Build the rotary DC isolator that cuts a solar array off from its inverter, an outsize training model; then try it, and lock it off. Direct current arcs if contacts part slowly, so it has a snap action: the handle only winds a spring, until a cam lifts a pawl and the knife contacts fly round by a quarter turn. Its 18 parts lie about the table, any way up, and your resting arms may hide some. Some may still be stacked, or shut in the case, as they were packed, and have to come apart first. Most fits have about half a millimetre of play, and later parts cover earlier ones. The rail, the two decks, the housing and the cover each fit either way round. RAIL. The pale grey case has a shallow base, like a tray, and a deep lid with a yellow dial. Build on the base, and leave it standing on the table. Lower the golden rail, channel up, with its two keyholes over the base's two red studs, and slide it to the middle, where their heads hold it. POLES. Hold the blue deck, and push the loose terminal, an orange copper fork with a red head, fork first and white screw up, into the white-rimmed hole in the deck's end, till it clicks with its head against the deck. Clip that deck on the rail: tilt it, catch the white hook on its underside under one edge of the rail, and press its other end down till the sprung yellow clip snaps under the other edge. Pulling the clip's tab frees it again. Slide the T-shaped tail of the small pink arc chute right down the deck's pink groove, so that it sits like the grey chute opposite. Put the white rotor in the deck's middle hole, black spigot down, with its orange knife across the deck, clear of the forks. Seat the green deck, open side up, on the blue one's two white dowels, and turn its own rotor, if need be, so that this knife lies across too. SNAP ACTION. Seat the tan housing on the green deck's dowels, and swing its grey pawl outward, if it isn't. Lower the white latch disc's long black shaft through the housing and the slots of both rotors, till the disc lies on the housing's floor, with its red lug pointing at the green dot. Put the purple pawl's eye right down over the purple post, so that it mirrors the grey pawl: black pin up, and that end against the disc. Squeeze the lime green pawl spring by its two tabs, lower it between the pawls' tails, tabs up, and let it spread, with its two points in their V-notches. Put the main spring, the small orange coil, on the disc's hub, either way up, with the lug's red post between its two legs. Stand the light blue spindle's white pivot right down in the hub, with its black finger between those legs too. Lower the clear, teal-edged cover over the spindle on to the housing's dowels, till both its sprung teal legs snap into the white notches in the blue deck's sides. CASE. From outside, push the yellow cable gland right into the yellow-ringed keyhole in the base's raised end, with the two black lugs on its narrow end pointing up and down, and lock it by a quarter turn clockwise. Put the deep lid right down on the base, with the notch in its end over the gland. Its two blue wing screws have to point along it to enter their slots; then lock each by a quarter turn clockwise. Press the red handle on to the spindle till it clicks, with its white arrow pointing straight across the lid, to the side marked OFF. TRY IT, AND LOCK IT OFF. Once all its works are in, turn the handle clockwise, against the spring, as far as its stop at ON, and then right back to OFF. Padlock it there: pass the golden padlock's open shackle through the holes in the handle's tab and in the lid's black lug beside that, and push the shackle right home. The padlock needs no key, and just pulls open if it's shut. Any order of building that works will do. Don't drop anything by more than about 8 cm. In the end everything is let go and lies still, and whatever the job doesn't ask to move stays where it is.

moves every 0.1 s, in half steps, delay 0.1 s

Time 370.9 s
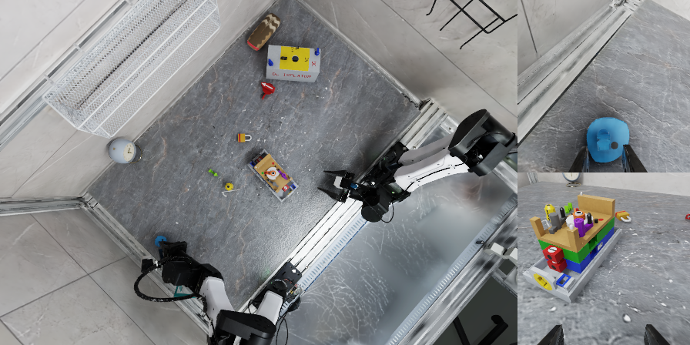C585 R556715262411532533534500594060 L414722203422555529520478596026

L479514506
L477516505
L477516505
L482514504
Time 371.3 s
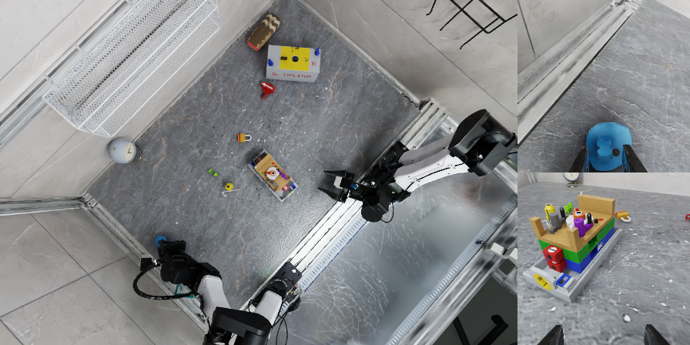C585 R556715262411532533534500594060 L412723204422555529520479596026

L484510501
L487508501
L487508501
L487508501
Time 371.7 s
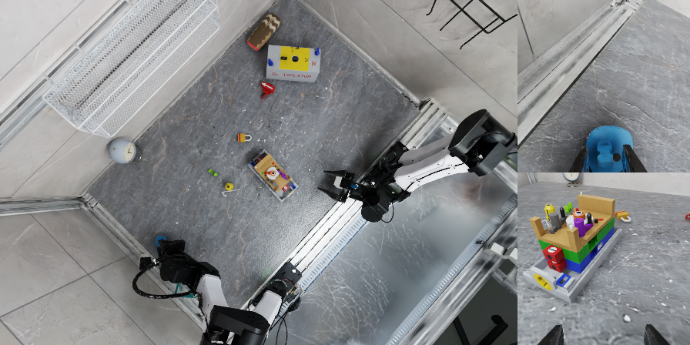C585 R556715262411532533534500594060 L412724204421555529520478596026

L487508501
L492508500
L496504501
L497502500
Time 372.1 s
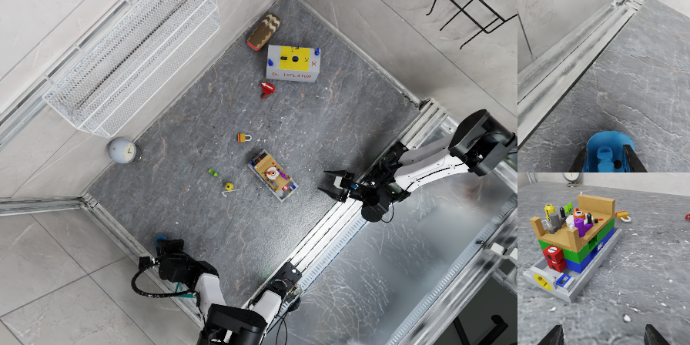C585 R556715262411532533534500594060 L410725204422555529519478596026

hold
hold
hold
L501502501500500500491
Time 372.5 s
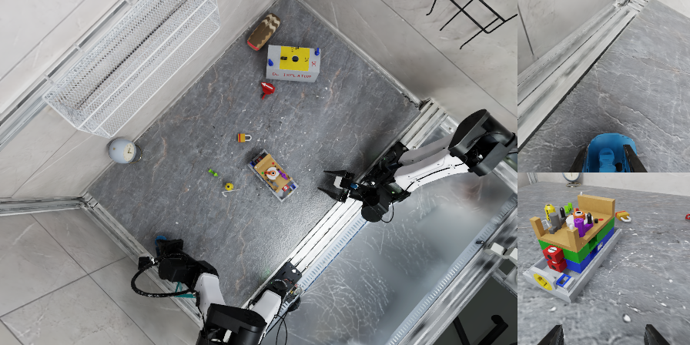C585 R556715262411532533534500594060 L410725204421555528519478596026

L503502500500500500491
L503502500500500500485
L501500499500500500487
L501502499499500499491
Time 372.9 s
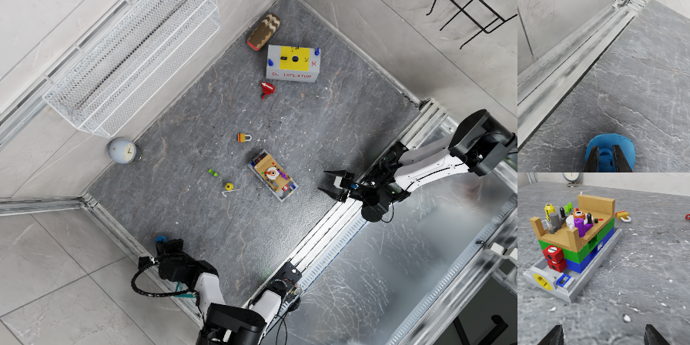C585 R556715262411532533534500594060 L410725204421554528519478596010

L501502499499500499492
L503502500500500497495
L503502500500500497495
hold
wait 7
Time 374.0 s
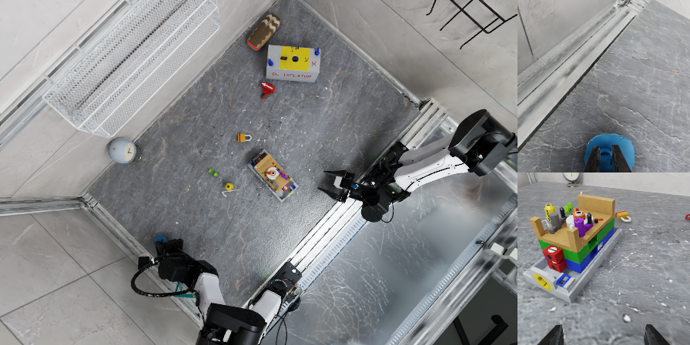C585 R556715262411532533534500594060 L410725204421555528518478596010

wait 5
L513490502496500496491
L521478505495502491491
L534472512490512487491
L535466517488520487491
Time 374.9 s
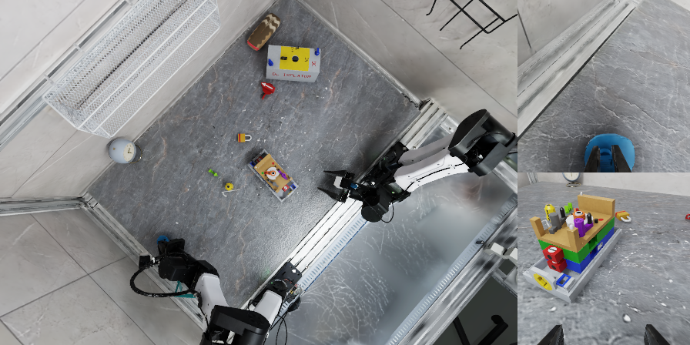C585 R556715262411532533534500594060 L413724205424559528518479596010

L547464524481536485491
L563466534476552481491
L580468540472574477491
L589470542471590475491
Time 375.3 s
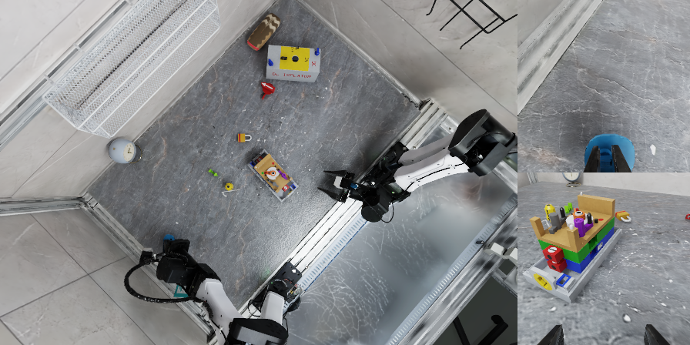C585 R556715262411532533534500594060 L420719208435568533531485594010

L591474543472602477491
L592478545475610477491
L584484545482604481491
L575490542488596484491
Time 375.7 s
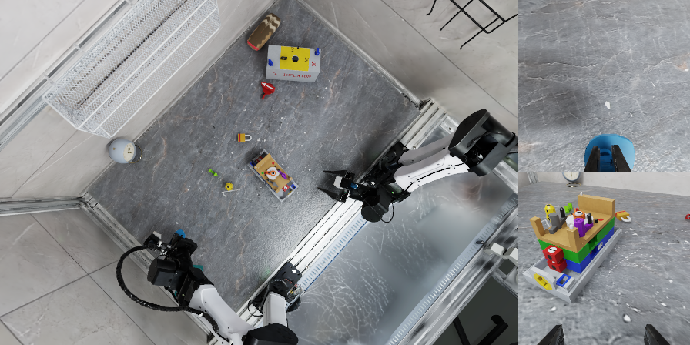C585 R556715262411532533534500594060 L431712214461580546568492572010

L564506533493578484491
L553516524496564484491
L546512522500552486491
L539506524506544489491
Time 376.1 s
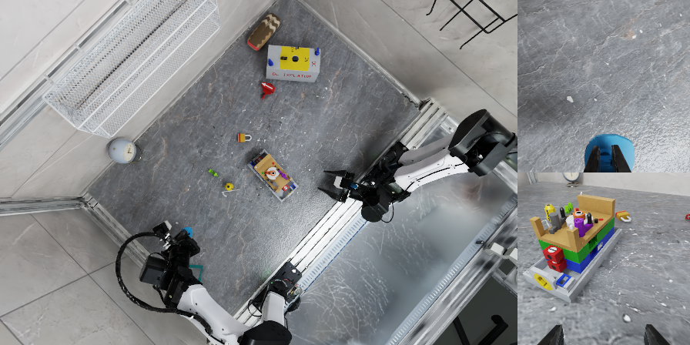C585 R556715262411532533534500594060 L438711217484584551589490545010

L546502525513546488491
L554500526519548485492
L570500536529564481492
L579496546536578480491
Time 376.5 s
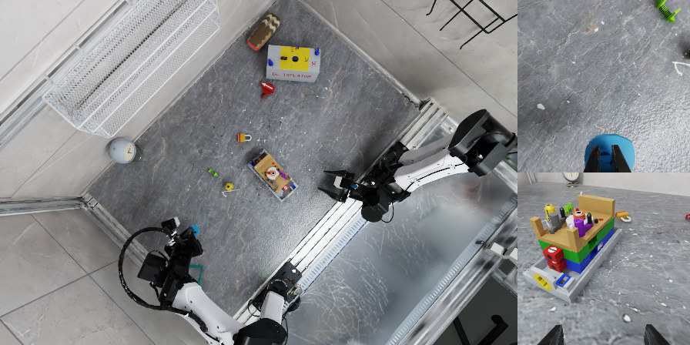C585 R556715262411532533534500594060 L444711220499584555595484525010

L585500555547584483491
L589504559554586484492
L592512556556574486492
L583518553556560486492
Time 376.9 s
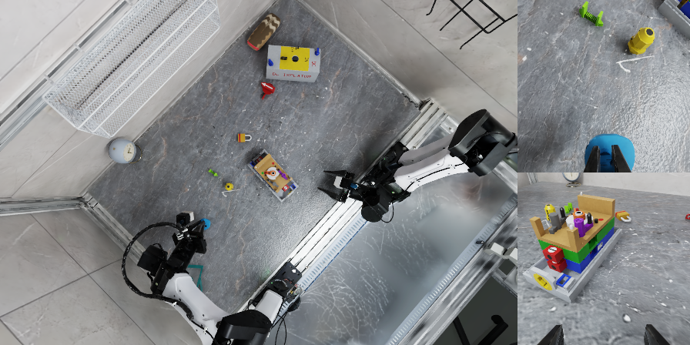C585 R556715262411532533534500594060 L454713226528573562596476485010

L574522543548544487492
L568528534541532486492
L557534523530520485492
L542536515523512486492
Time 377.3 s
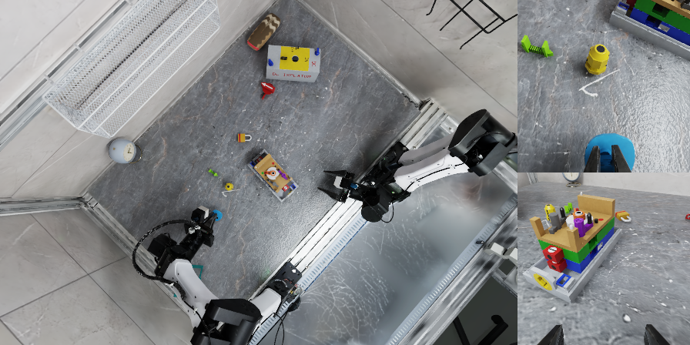C585 R556715262411532533534500594060 L463717232545561565588479459010

L525534512517506489492
L517532509514502489492
L515528507512500489492
L517526506510500488492
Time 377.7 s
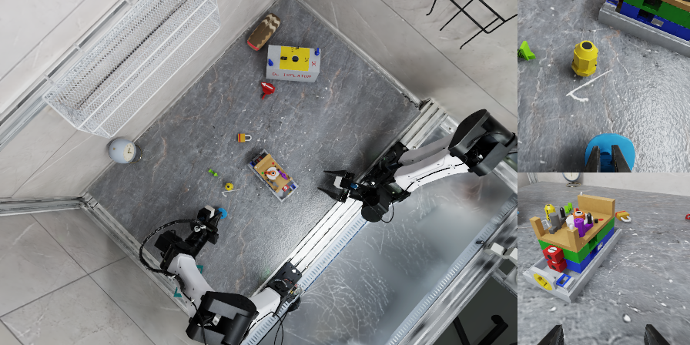C585 R556715262411532533534500594060 L466722233548558566587480454010

L515518505509500486492
L517512503509500486492
L517508503509500486492
L515504505509500486492
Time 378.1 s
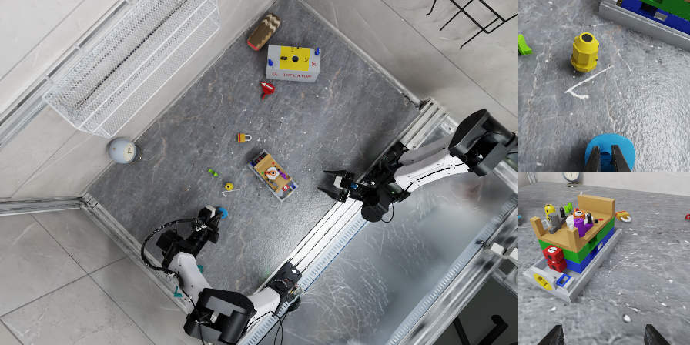C585 R556715262411532533534500594060 L466724233549557566586480454010

L515504505509498486492
L515504505507498487492
L514502503506498489492
L510502502504500493492
